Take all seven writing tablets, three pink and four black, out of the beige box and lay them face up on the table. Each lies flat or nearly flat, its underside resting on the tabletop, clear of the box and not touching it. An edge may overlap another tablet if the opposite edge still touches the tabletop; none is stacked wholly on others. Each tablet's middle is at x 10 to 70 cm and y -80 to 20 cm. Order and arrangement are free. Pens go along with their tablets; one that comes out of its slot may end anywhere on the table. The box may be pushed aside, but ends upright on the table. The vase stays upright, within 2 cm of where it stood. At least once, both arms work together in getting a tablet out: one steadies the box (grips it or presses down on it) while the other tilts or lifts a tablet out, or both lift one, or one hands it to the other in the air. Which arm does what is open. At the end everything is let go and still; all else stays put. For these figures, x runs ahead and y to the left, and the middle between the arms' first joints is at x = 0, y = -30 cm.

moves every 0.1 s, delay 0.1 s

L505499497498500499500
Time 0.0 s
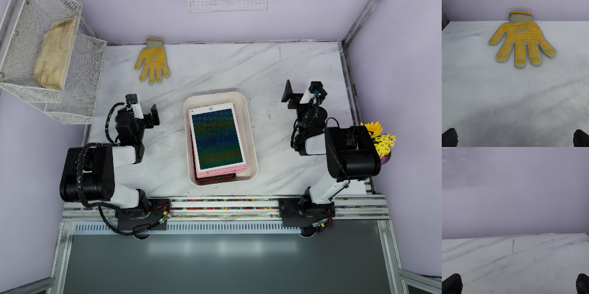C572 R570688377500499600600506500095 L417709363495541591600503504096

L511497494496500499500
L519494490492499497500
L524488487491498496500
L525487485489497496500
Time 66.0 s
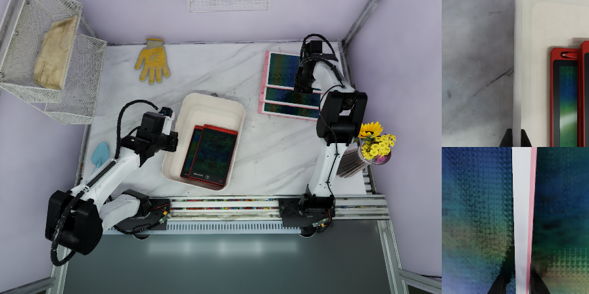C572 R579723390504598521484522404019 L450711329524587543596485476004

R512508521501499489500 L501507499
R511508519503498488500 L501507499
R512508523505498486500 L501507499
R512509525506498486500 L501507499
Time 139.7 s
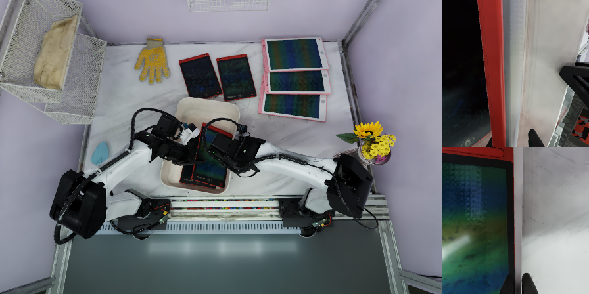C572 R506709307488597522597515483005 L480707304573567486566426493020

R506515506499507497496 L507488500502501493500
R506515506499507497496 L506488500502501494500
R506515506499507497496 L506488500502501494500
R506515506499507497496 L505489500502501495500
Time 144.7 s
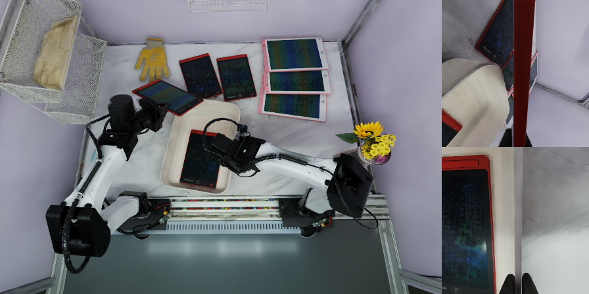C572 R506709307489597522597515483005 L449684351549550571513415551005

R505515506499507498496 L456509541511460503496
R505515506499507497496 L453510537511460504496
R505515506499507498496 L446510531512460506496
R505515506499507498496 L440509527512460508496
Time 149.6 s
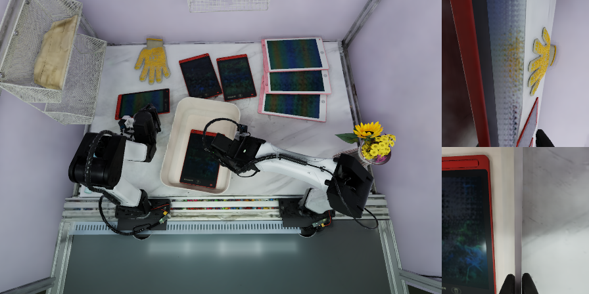C572 R506709307489597522597515483005 L423715364485545588494411544033

R505515506499507498496 L502517489475501495500
R505515506499507497496 L502526481472501495500
R505515506499507497496 L503523472474500495500
R505515506499507497496 L504515468478500495500
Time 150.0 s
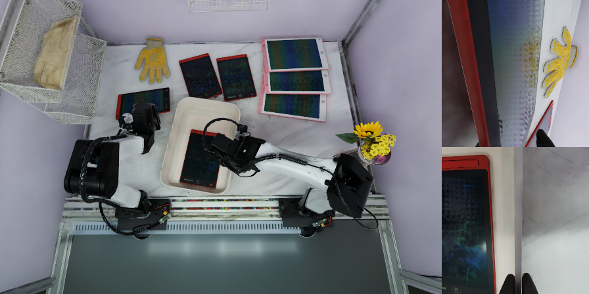C572 R506709307489597522597515483005 L424718363487561578492421561034

R505515506499507497496 L505506468484500496500
R505515506499507497496 L506499471489500496500
R505515506499507497496 L505487475492500497500
R505515506499507498496 L505480476492500497500
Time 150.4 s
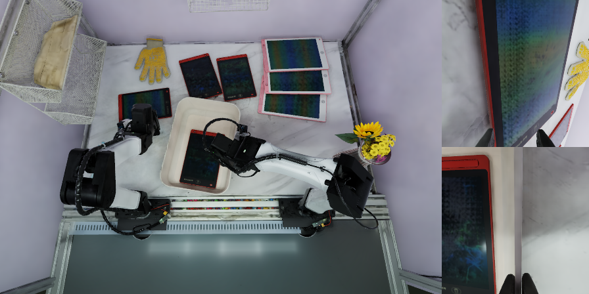C572 R506709307489597522597515483005 L424718356488571569489430570034

R505515506499507497496 L506466477492500498500
R505515506499507497496 L507453481493500498500
R505515506499507497496 L512449480492508501500
R505515506499507498496 L516454475489515504500
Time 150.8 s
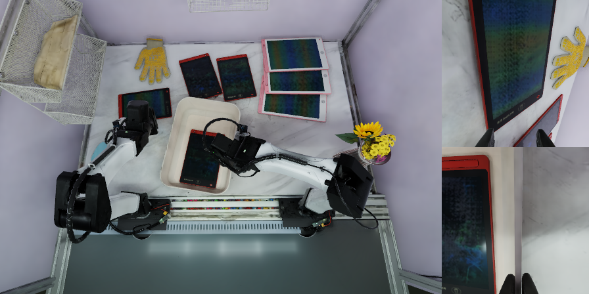C572 R506709307489597522597515483005 L426702353490571570489429570034

R505515506499507497496 L519471469485521507500
R505515506499507497496 L522482468483525508500
R505515506499507497496 L522489468484527509500
R505515506499507497496 L522490470485529509500
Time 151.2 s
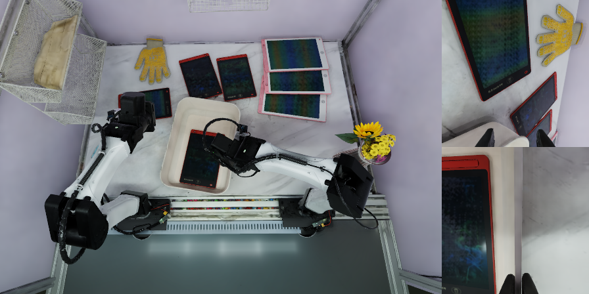C572 R506709307489597522597515483005 L431693350497575566505434575034

R505515506499507497496 L522489471487529508500
R505515506499507497496 L523487473488530508500
R505515506499507497496 L523487473489530508500
R505515506499507497496 L522488473489530508500
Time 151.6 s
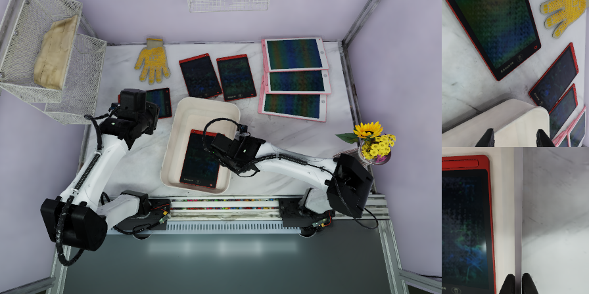C572 R506709307489597522597515483005 L438688345508581558533443575034

R505515506499507497496 L521490472489530508500
R505515506499507497496 L520493472489530508500
R505515506499507497496 L520495472488530508500
R505515506499507497496 L519496472488530508500
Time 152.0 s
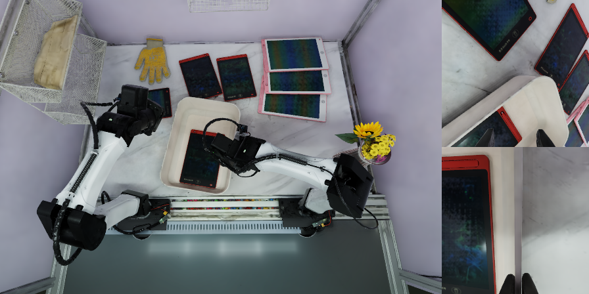C572 R506709307489597522597515483005 L443685341515585551554450567034

R505515506499507497496 L518495472488530507500
R505515506499507497496 L518495471488530507500
R505515506499507497496 L517496471489530507500
R505515506499507497496 L517497470489530507500
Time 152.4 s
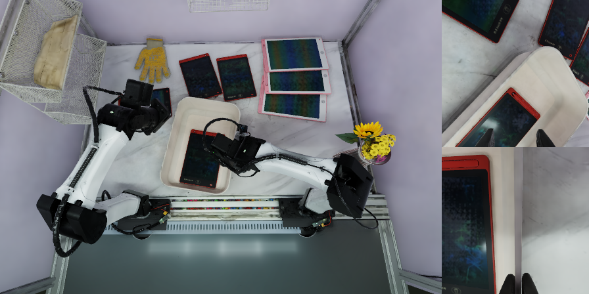C572 R506709307489597522597515483005 L449683337521589540574459553034

R505515506499507497496 L516499470489530507500
R505515506499507497496 L515499471488529507500
R505515506499507497496 L515501471488529507500
R505515506499507497496 L514503471488529507500
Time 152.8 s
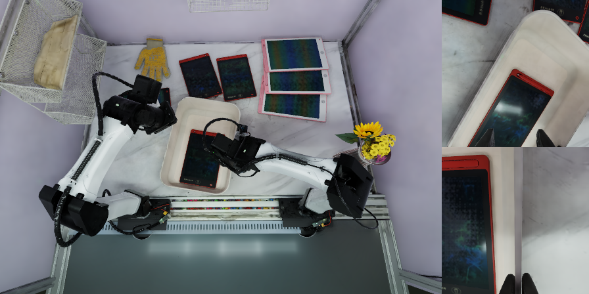C572 R506709307489597522597515483005 L455682333523594526590469530034

R505515506499507497496 L513509471488529506500
R505515506499507497496 L512513472488529506500
R505515506499507497496 L512524474488528506500
R505515506499507497496 L512531476489527505500
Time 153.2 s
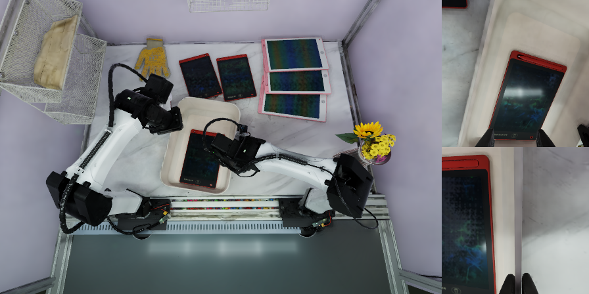C572 R506709307489597522597515483005 L459686329522597514597476510034

R505515506499507497496 L508528479490521504500
R505515506499507497496 L505534481491516503500
R505515506499507497496 L504535485492512502500
R505515506499507497496 L504536487493511501500
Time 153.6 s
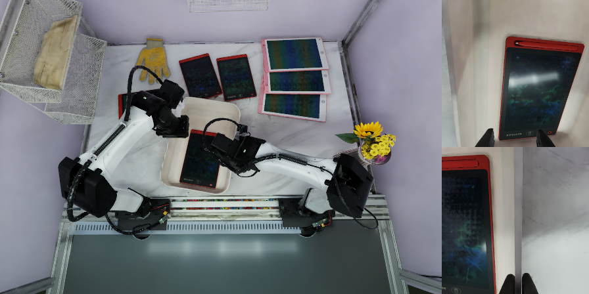C572 R506709307489597522597515483005 L462696326519598503598481492034

R505515506499507497496 L504532489493509501500
R505515506499507497496 L504525491495506500500
R505515506499507497496 L503520491496504499500
R505515506499507497496 L502517490496503499500
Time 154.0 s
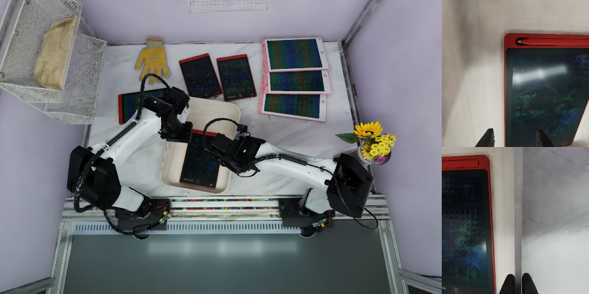C572 R506709307489597522597515483005 L462707325517599499597483485034

R505515506499507497496 L501514489496502499500
R505515506499507497496 L501512489496502499500
R505515506499507497496 L500510488495502500500
R505515506499507497496 L500510488495501500500
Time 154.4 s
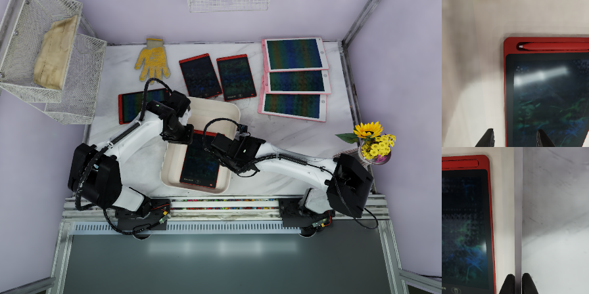C572 R506709307489597522597515483005 L463711326518598500597483484034

R505515506499507497496 L500510488494501500500
R505515506499507497496 L499510487494501500500
R505515506499507497496 L499507487494501500500
R505515506499507497496 L499504486494501500500
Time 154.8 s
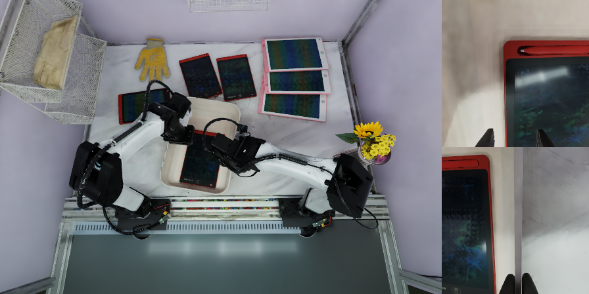C572 R506709307489597522597515483005 L463714326518598500597482484034

R505515506499507497496 L499502486494501500500
R505515506499507497496 L499501486494501500500
R505515506499507497496 L498501485494501500500
R505515506499507497496 L498502485493501500500
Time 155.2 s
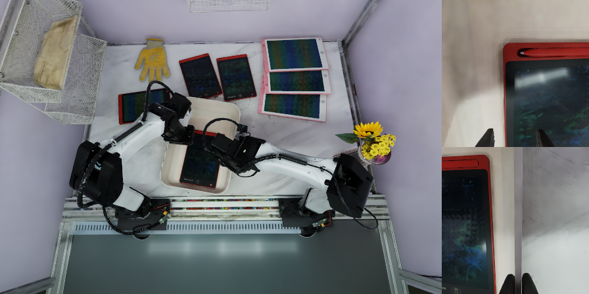C572 R506709307489597522597515483005 L463715326518598501597482484034

R505515506499507497496 L498501486494501501500
R505515506499507497496 L498500489495501501500
R505515506499507497496 L499500493497501501500
R505515506499507497496 L499500496
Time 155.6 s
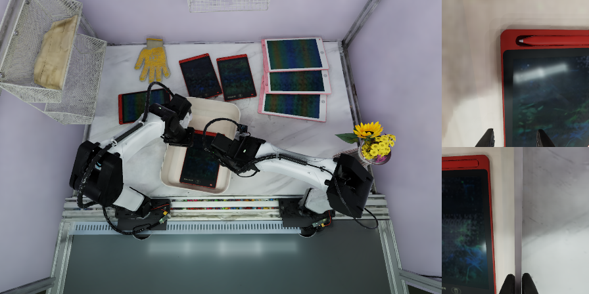C572 R506709307489597522597515483005 L463715323518598497597482484034

R505515506499507497496
R505515506499507497496
R505515506499507497496
R505515506499507497496
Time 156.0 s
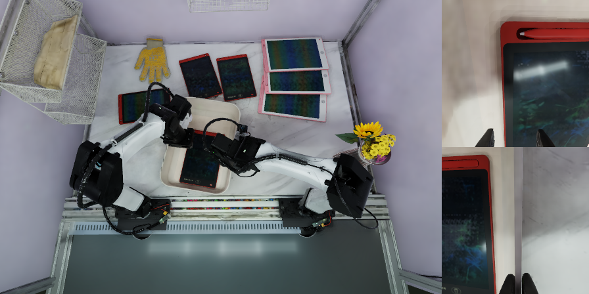C572 R506709307489597522597515483005 L463715323518598495597482484034

R505515506499507497496 L501512503500500497486
R505515506499507497496 L502524505500500495486
R505515506499507497496 L502527504500500496492
R505515506499507497496 L502523507502499497500
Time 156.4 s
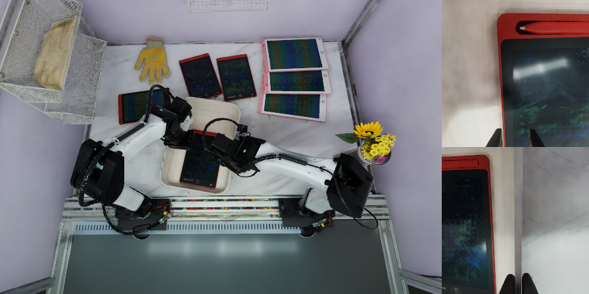C572 R506709307489597522597515483005 L463719321519598492597480483021

R505515506499507497496 L503512511504499497500
R506515506499507497496 L504508511504499497500
R506514506499507497496 L503508511504499497500
R506515506499507497496 L503508511504499497500
